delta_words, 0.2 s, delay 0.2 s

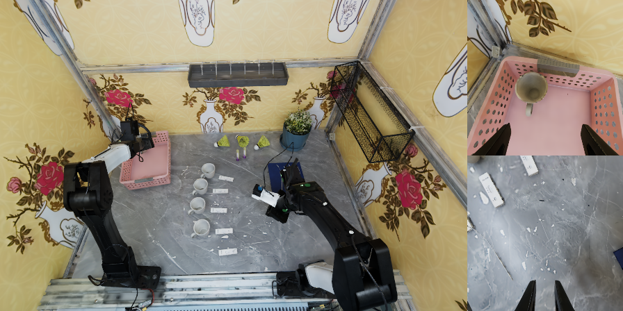R 115 774 359, -41 90 17, 44 3 90, 19. L -449 741 694, -24 65 72, 94 -3 34, 73. Camera 878, -2 77 63, 100 3 0

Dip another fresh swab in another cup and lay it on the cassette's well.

R right 59 up 10 away 124 tipaway 4 cw 48 tipright 1 open 1 L right 115 up 13 near 138 tipnear 2 cw 23 tipleft 1 open 10
